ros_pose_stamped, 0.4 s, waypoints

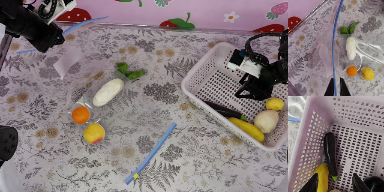R 399 -285 151, 11 45 -89, 91 -40 -9, 51. L 420 229 312, 40 -29 -87, -66 -75 -5, 8. Camera -17 4 839, 48 0 -88, 5 -100 2
right_pose: {position: {x: 0.3989, y: -0.2854, z: 0.1507}, orientation: {x: -0.819, y: -0.523, z: -0.170, w: 0.164}}
right_gripper: {position: 0.0505}
left_pose: {position: {x: 0.4203, y: 0.2290, z: 0.3115}, orientation: {x: 0.902, y: -0.347, z: 0.247, w: 0.067}}
left_gripper: {position: 0.0079}

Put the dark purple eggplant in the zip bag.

right_pose: {position: {x: 0.3828, y: -0.2926, z: 0.1506}, orientation: {x: -0.793, y: -0.549, z: -0.168, w: 0.203}}
right_gripper: {position: 0.0492}
left_pose: {position: {x: 0.4200, y: 0.2289, z: 0.3115}, orientation: {x: 0.902, y: -0.347, z: 0.247, w: 0.067}}
left_gripper: {position: 0.0000}
